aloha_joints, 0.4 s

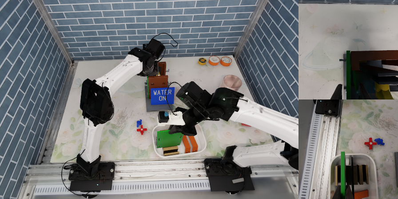R joints 58 66 65 -60 -21 -33, 96 -46 219, -7 57 -82, 99 10 -1, 5. L joints -37 121 116 -56 -21 -33, 449 41 191, 58 1 -82, 2 -100 1, 25. Camera -179 35 836, 57 0 -82, -3 -100 -2
[-0.640, 2.114, 2.031, -0.970, -0.362, -0.576, 0.27, 1.009, 1.159, 1.135, -1.050, -0.370, -0.577, 0.05]

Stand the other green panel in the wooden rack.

[-0.639, 2.114, 2.031, -0.970, -0.362, -0.575, 0.00, 1.009, 1.158, 1.135, -1.048, -0.370, -0.577, 0.00]
